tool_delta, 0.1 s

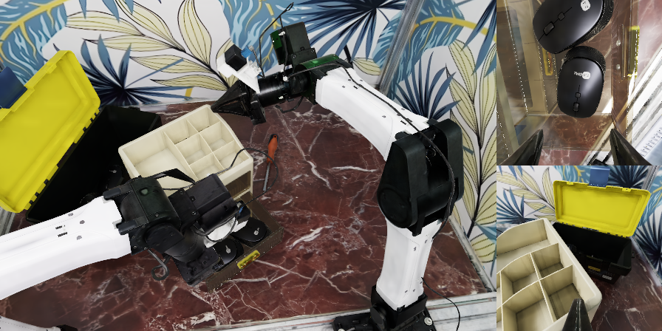R -61 477 509, -94 32 -9, -10 -2 99, 0. L -87 608 253, 13 97 20, 55 10 -83, 65. Camera 774, 0 80 60, 100 0 0

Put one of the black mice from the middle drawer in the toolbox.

R487501501499496505500 L511497518496506502501
